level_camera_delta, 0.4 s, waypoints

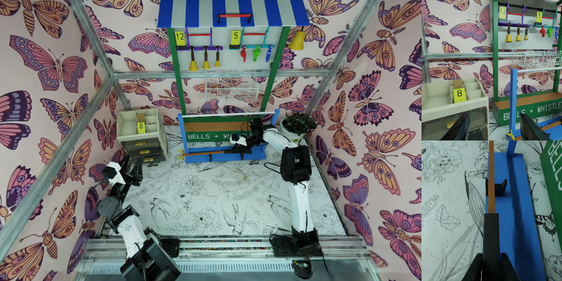R 129 810 583, -76 65 -3, -8 -5 100, 17. L -305 575 370, 26 -27 93, 96 1 -27, 50. Camera 903, -1 78 63, 100 1 0

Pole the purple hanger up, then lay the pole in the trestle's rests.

R505508506501500501483 L500500500500500499501
